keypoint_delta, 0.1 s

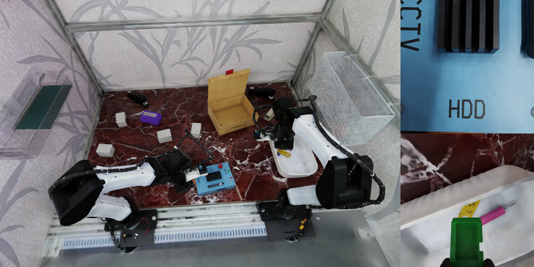R 332 744 459, 23 95 19, 20 -24 95, 24. L -50 843 328, 47 87 13, 25 1 -97, 22. Camera 872, -1 82 57, 100 2 0

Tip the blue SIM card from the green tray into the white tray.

R480498494410500484396512479 L500500500495500521505500479
